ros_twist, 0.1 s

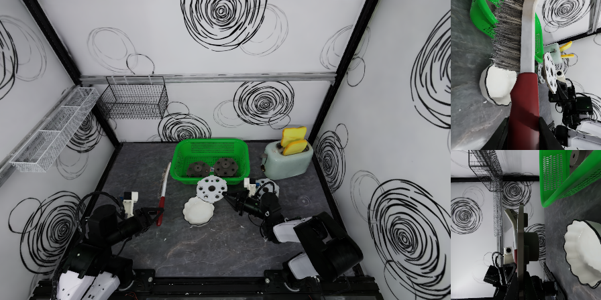R 259 -60 174, 44 90 -1, -3 0 -100, 6. L 177 179 191, 65 -66 -39, -2 -52 85, 31. Camera -148 -69 882, 67 1 -74, 0 -100 -1

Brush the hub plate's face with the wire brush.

right_twist: {linear: {x: 0.039, y: -0.179, z: -0.033}, angular: {x: -0.06, y: 0.06, z: -0.22}}
right_gripper: {position: 0.000}
left_twist: {linear: {x: 0.015, y: 0.109, z: -0.128}, angular: {x: 0.88, y: 0.16, z: 0.39}}
left_gripper: {position: 0.000}
